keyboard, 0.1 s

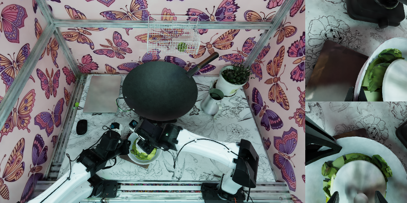R -28 772 283, -37 88 28, 59 0 80, 43. L -107 823 292, 45 72 53, 87 -48 -8, 5. Camera 937, 1 84 55, 100 -2 0

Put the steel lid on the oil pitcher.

R> r1 L> x5
